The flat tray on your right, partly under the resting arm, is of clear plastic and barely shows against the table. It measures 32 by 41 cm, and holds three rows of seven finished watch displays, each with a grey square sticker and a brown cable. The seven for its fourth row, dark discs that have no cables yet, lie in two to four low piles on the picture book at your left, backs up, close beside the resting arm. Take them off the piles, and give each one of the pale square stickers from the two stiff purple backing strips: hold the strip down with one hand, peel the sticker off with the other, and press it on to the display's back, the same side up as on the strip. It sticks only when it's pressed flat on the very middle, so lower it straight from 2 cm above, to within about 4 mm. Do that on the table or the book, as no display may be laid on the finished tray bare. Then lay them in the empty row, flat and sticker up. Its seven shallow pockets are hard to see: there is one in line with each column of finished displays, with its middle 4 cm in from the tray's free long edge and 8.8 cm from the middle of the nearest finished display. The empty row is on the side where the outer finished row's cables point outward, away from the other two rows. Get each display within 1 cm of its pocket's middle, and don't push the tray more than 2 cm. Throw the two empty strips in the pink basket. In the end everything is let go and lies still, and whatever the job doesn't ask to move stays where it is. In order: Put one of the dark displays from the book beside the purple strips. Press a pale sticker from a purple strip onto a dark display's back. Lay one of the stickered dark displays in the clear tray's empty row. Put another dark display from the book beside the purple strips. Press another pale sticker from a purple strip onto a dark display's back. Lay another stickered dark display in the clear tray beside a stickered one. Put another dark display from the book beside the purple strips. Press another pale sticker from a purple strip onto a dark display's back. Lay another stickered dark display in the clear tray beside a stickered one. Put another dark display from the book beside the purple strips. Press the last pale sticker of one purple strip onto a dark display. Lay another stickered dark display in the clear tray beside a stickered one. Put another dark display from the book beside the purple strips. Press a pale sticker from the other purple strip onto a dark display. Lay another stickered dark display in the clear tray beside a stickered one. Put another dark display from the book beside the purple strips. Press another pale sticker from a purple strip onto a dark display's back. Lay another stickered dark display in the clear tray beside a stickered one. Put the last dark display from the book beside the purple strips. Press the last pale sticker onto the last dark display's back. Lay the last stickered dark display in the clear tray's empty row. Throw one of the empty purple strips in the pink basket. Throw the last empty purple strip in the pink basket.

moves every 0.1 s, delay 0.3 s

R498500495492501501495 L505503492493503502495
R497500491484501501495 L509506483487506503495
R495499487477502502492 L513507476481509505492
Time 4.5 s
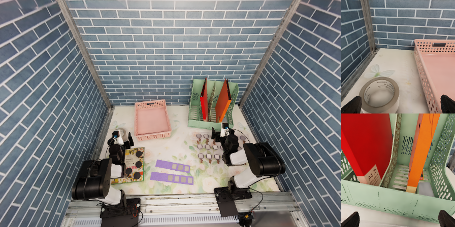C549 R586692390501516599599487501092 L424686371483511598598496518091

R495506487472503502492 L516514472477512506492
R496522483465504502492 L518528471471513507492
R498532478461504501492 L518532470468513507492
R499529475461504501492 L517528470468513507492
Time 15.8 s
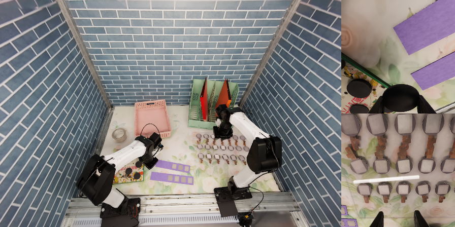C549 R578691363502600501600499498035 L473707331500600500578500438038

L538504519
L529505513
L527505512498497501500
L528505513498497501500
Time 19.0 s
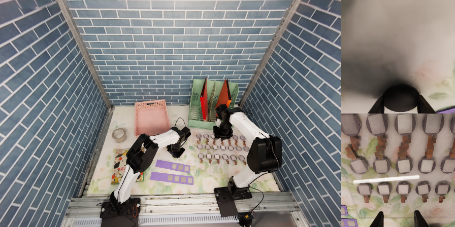C549 R578691363502600501600499498035 L510721352499600499580500440038

hold
R492504491 L500500501500501500514
R484508482500501500500 L500500501500500500510
R476510474 L500500501500500500505
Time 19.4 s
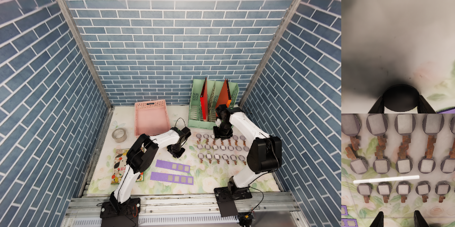C549 R578691363502600501600499498035 L510721352500600500580500440038

R473509474502504501500
R473509476503505501500
R473510476503506501500 L500495501
R473511476503507501500 L500490501
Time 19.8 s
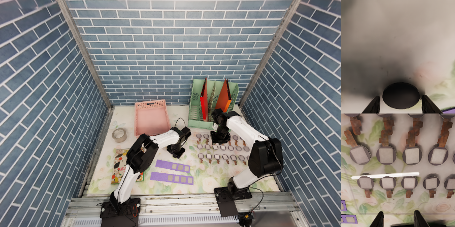C549 R572695356502600498600498501035 L510721352500600500580500440048

R472511476504507501500 L500486501
R472511476504507502500 L500482500
R471511476503508502500 L499480499
R472511476503508502500 L498478498
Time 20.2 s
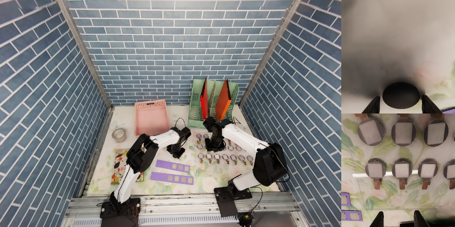C549 R564699345503600498600497501035 L510721352500600499580500440048

R471512476503508502500 L494479487501499496500
R471512475503508502500 L490479478501497493500
R470511476503509502500 L486480470501496491500
R470511476503509503500 L488481468501495489495
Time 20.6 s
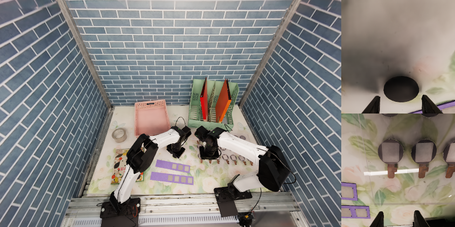C549 R555703335504600498600496500035 L510719351499600498580500440048

R470512476502509503500 L490486467502494487495
R471514475501509502500 L490489465502493486492
R479511485501508501500 L496490478502495489492
R480514486501508501500 L498489479502494488492
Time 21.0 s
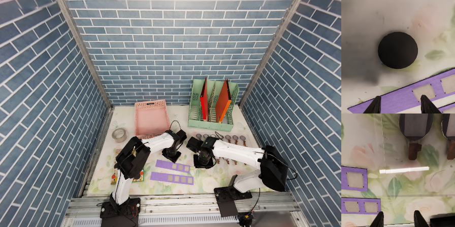C549 R546707324503600500600497499035 L503716340503600496582495443045

R480516485501508501500 L497491478503494487492
R477520479501506500500 L488493466501493487492
R483515486501505500500 L494491476501495490492
R486513492501506501500 L498494481502495489492
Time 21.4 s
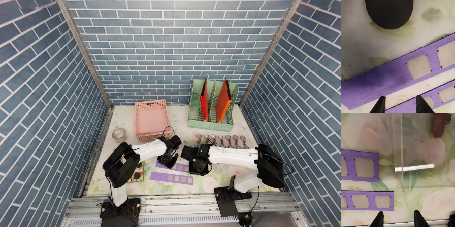C549 R539711317502600500600498495035 L499716331512599495584487448034

R490511497501506501500 L499500484502495489492
R491512496501504500500 L494503479501495490492
R494510497 L498499487502496492492
R496507500 L505500497503498493492
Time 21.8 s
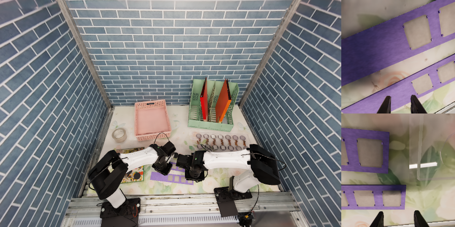C549 R534715312502600500600498493035 L494716321520598495586480452022

R498504502 L508504502503499494493
R499503502 L506504502502499495495
R500503501 L504505501502499497495
R500503501 L503506501501500498495
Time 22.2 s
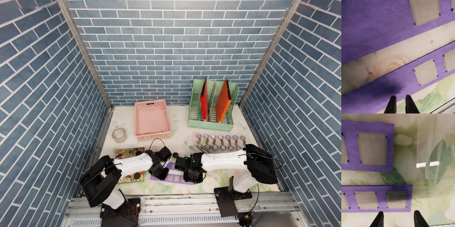C549 R532717310502600500600498492035 L492718316524597495586476455010

R500503501 L502507500
R500502501 L501508500
L499507499
L497506499
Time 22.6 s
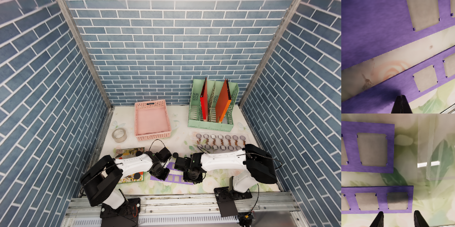C549 R532717311502600500600498491035 L493720316526597496586475456000

L495508498
L494508498
L495508497
L495508497
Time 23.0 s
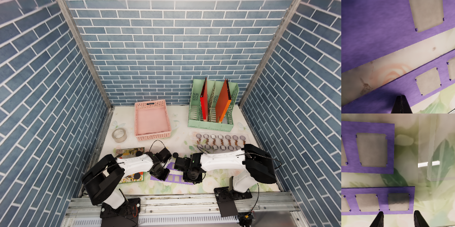C549 R532718310502600500600498490035 L493721316526596496586475455000

L495508496
L495508497
L495508497
L494508497
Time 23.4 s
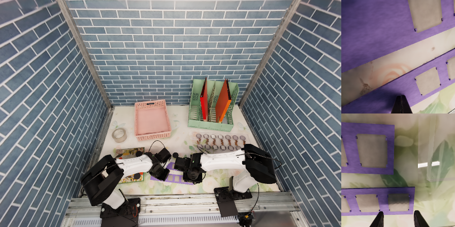C549 R532718311502600501600498490035 L493721316528596497586474455000

L495508497
L495508496
L495508497
L494508497
L494508497
L495508497
L495508497
R501504501 L494508497
R502507501 L494508497
R502510502500499501500 L495508497
R501509503 L494508497
R498508503 L494508497
R496506503500498502500 L495508497
R496506503 L494508497
R496508503 L494508497
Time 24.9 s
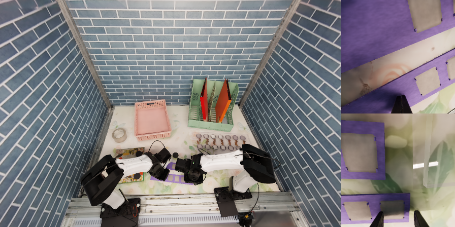C549 R534721310503600501600497491035 L493721316528596497586474456000

R496508503 L494508497
R497507503 L494508497
R498507502 L494508497
R498508502 L495508497
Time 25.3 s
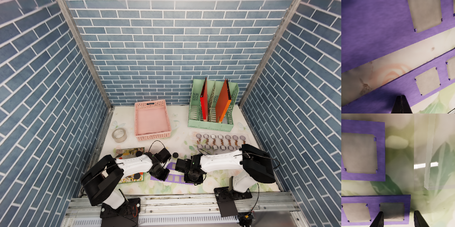C549 R534721310503600501600497492035 L493721316528596497586474456000

R498508502500500501495 L495508497
R498507502500500501495 L494508497
R498507502500500501492 L494508497
R499507503500500500492 L494508497
R499507503500500500492 L495508497
R501507502500500499492 L494508496
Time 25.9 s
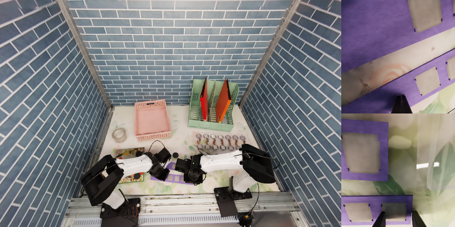C549 R533721310502600501600498492030 L493721316528596497586474456000

R502507502500500499492 L494508496
R503507502500500499492 L494508497
R502507502500500499492 L494508497
R503507502500500499494 L494508497
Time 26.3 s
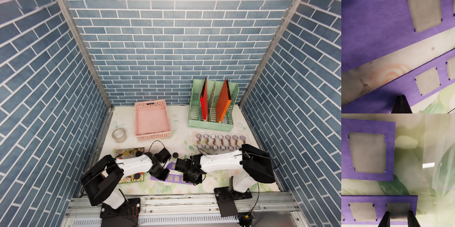C549 R532721310501600501600499492020 L493721316528596497586474456000

R502507502500500499495 L494508497
R502507502500500499495 L494508497
R502507502500500499495 L495508497
R503508502500500499495 L495508497
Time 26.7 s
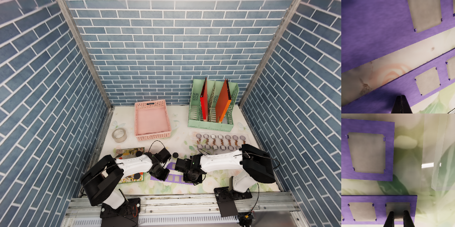C549 R532721310501600501600499492010 L493721316528596497586474456000

R503508502 L494508497
R503507502 L494508497
R503507502 L494508497
R503507502 L494508497
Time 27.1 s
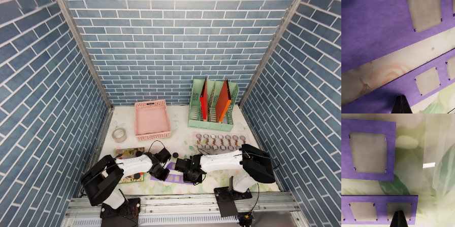C549 R532721310500600501600500492000 L493721316528596497586474456000

R503507502500500498506 L494508497
R503507502 L494508496
R503507502500500502500 L494508496
R503506502501500506500 L494508497
R503506502501500510500 L494508497
R503505502501500512500 L494508497
R503503502500500508500 L494508497
R503501502499500503500 L494508497
R502495502499500498500 L494508496
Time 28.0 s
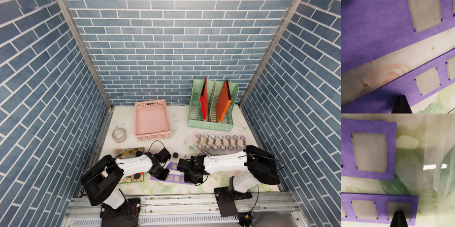C549 R532721310493600503599507492000 L493721316528596497586474456000

R502489502499500495500 L494508497
R502482502498500489500 L494508497
R500475503498500486500 L494508497
R500479503499500489500 L494508497
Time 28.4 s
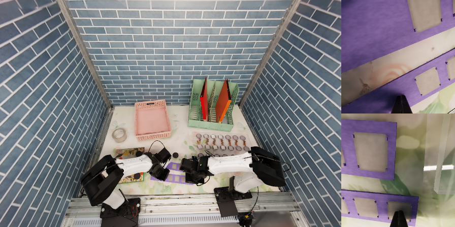C549 R532721310488599503599512492000 L493721316528596497586473456000

R504487501499500492500 L494508497
R509495499499500494500 L494508497
R506496499500500497500 L494508496
R500495500 L494508497
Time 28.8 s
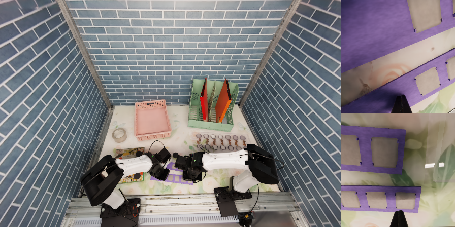C549 R531716312498600501600502492000 L493721316528596497586473456000

R499494501 L494508497
R498495501 L494508497
R497495501 L494508496
R497496501 L494508497
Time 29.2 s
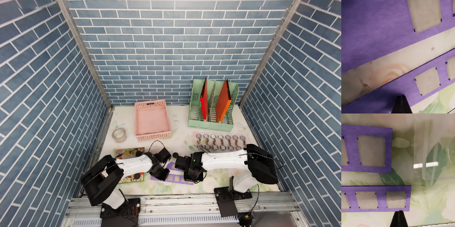C549 R533716311503600501600497492000 L493721316528596497586473456000

R497497501 L494508497
R498498501 L494508497
R499498501 L494508497
L494508497
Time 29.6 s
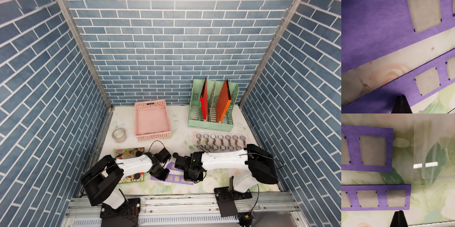C549 R533715311503600501600497492000 L493721316528596497586473456000

L494508497
L494508497
R500500500499500500535 L494508497
R500500500499500500535 L494508497
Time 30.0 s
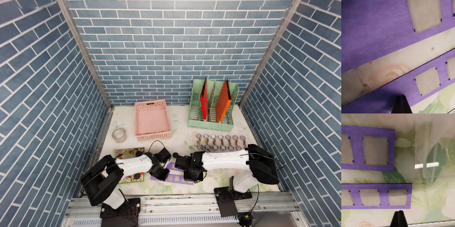C549 R533715311502600501600498492000 L493721316528596497586473456000

R500501500499500500520 L494508497
L494508497
L494508496
L494508497
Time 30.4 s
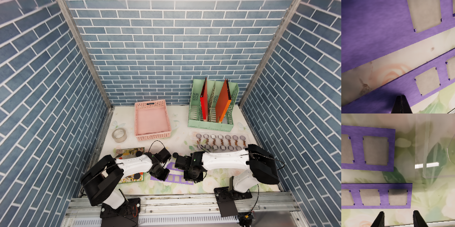C549 R533715311502600501600499492034 L493721316528596497586473456000

R500504499 L494508497
R500507499 L494508497
R501510499 L494508497
R501513499 L494508497
R503515498 L494508497
R504515498 L494508496
R504513498 L494508496
R503511498 L494508497
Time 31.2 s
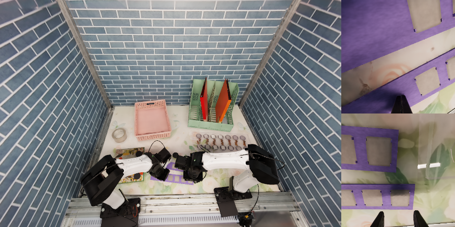C549 R532715312500600502600500492034 L493721316528596497586473456000

R504510498 L494508497
R504509498 L494508497
R505509498 L494508497
R505509498 L494508497
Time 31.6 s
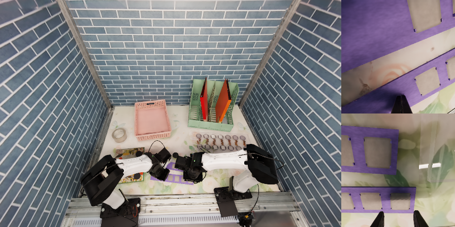C549 R532716312500600502600500492034 L493721316528596497586473456000

R504507498 L494508497
R502504499 L494508497
L494508497
L494508497
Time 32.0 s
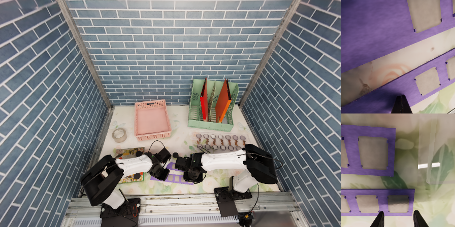C549 R533718311501600501600499492034 L493721316528596497586473456000

L494508497
L494508497
L494508497
R501503500 L494508497
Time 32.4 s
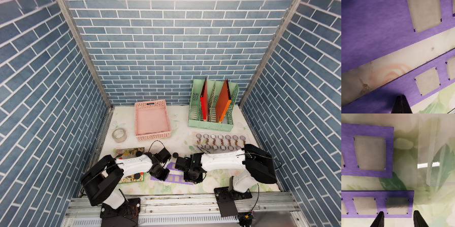C549 R533719311501600501600499492034 L493721316528596497586473456000

R501506500 L494508497
R501508500 L494508497
R500508501 L494508497
R498506501 L494508497
R498505501 L494508497
R498506501 L494508497
R498508501 L494508497
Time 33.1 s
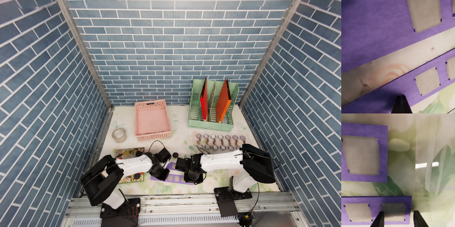C549 R534721311502600500600498492034 L493721316528596497586473456000

R498508501 L494508497
R498508501 L494508497
R499508501 L494508496
R499508501 L494508497
R499507501501500500495 L494508497
R499508501501500500495 L494508497
R499507501501500500492 L494508497
R500507501501500499492 L494508497
R501507501501501499492 L494508497
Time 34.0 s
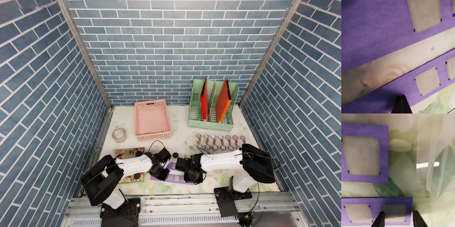C549 R533721311502600500600498492032 L493721316528596497586473456000

R503507501501501498492 L494508497
R504507501501500498492 L494508497
R503507501501500498492 L494508497
R503507501501501498492 L494508497
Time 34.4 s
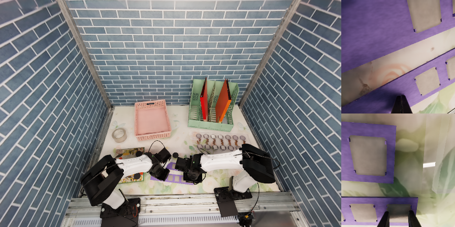C549 R532721311500600500600500492022 L493721316528596497586473456000

R502507501501500499492 L494508496
R501507501501500499493 L494508496
R501508501501500499495 L494508497
R502508501501500499495 L494508497
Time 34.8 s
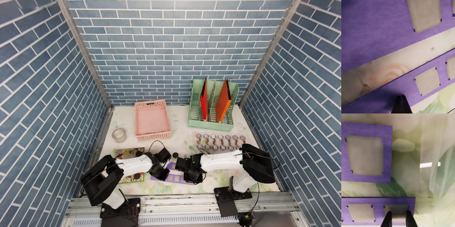C549 R533721311501600500600499492014 L493721316528596497586473456000

R502508501501500498495 L494508497
R503508500 L494508497
R504508500 L494508497
R504508500 L494508497
